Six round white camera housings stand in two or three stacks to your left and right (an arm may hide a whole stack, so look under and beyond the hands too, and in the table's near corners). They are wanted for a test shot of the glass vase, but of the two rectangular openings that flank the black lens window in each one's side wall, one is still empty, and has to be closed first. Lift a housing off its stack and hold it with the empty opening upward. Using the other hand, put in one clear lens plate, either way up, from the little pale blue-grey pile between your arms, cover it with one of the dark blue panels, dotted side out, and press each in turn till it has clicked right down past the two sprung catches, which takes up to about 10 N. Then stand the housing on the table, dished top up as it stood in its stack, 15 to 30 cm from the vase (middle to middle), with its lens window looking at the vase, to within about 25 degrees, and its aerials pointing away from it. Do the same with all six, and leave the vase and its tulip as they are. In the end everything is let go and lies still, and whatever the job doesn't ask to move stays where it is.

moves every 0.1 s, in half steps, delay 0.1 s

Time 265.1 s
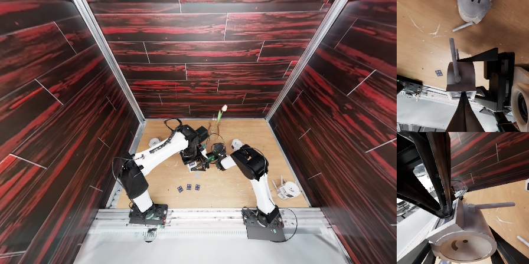C551 R489672321409500459462540583072 L492662321502600497592500540000

R510508508 L423526462478492549500
R508506507 L417526460477492551500
R508506506 L412524456475492555500
R507506505 L413524454476494553500
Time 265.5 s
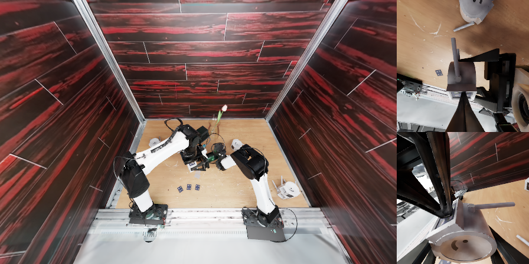C551 R489672321409500459463541583072 L492662321501600496591501542000

R507506505 L412524456476496553500
R507506505 L416524457478496549500
R507506505 L418522458478496549500
R507506505 L418522458478496549500
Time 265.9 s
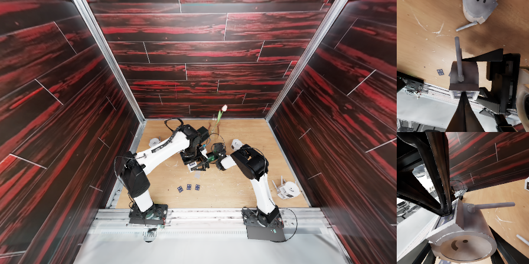C551 R489672322409500459463541583072 L491662321499600495591503542000

R507506505 L418522458478496549500
R507506505 L418522458478496549500
R507504505 L417522460478496549500
R507506503 L418522458478496549500
R507506505 L418522458478496547500
R507506505 L418522458478496547500
R507506505 L412520456478496549500
R507506505 L405516452478496549500
R507506505 L401514451477496551500
R507506505 L396512449477496551500
R507506503 L398506449478496547500
R504504500 L402502455480496544500
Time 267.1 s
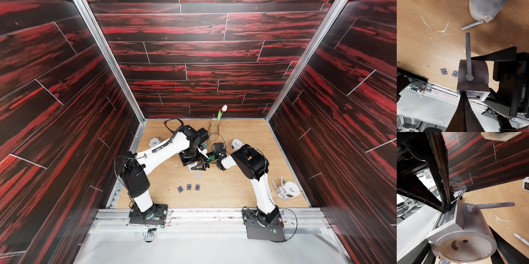C551 R489672322408500460464541584072 L489663319496600493590507542000

R505504498 L400502455479496546500
R505506498 L400502455479496546500
R505504498 L402502454478496547500
R505504498 L402502455478496547500
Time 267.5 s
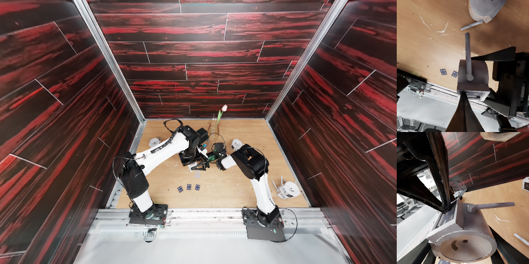C551 R489672322408500460464541584072 L489663319496600494591506542000

R505504498 L400502455478496547500
R505506498 L400502453478496547500
R505506498 L402502454478496547500
R505504498 L402502454478496547500
R505506498 L402502455478496547500
R505506498 L429498469485500537500
R505506498 L456494482492502525500
R505506498 L466494488494504521500
R503508497 L484490496503506510500
R500516494493498495490 L496490498506508502500
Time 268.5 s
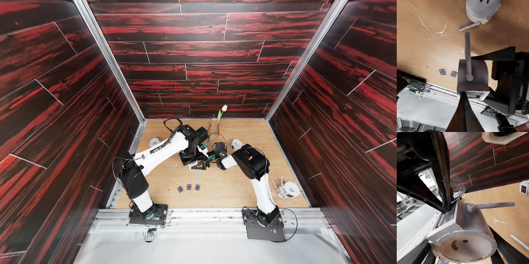C551 R490670324408499462464537586072 L490661320498600496591503541000

R497520490492496493490 L501490498507508499500
R497520490492496493490 L503476499514508486500
R496520490490496494490 L504462500521510476500
R496522488488496493490 L504464506524510467500
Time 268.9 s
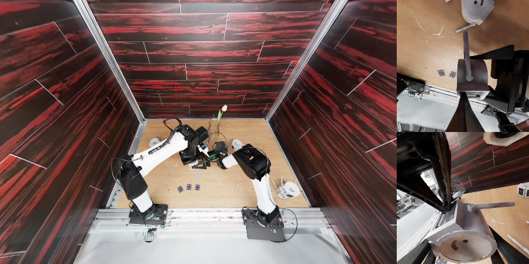C551 R490669324408499462464534587072 L490660320503600500592497538000

R496526490486496492490 L504468512527510461500
R497530492485498489490 L505476513519508469500
R498528495487500490490 L506484517516506476500
R498526495488500493490 L508490518512506481500
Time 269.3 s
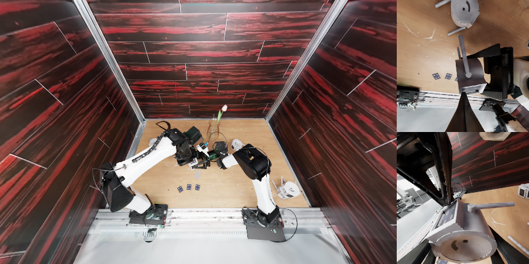C551 R490670324408500461464537585072 L490658321516598508592482534000

R500520496493500495490 L505496513508504486500
R500518496494500498490 L505492509506502490500
R501516498 L508486506508502490500
R501516498 L507484503506502492500
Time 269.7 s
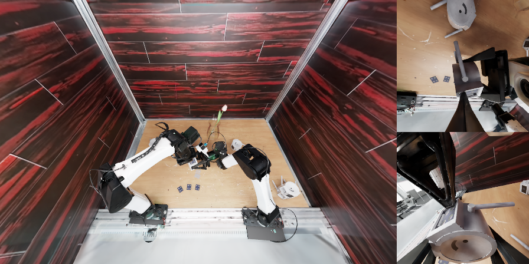C551 R490671323408500461464539584072 L490660323519598509592479533000

R501510498 L504484502505502493500
L504482502505500493500
L502482501505500493500
L502482501505500493500
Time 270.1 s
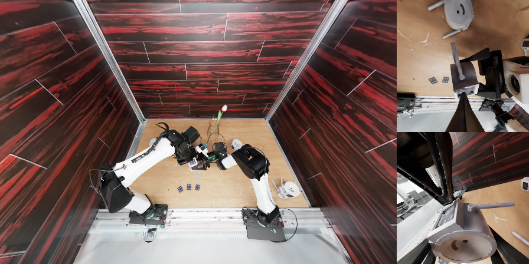C551 R490672323408500461464540584072 L490660323520598510592478532000

L502484501505500493500
L500488500
L500494500
hold
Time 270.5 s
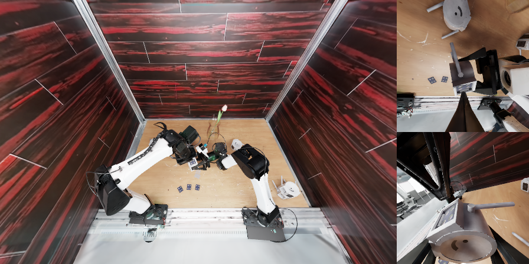C551 R490672323408500461464540584072 L490657323523597512591475532000

hold
hold
L500508500
L501514498
L502518496
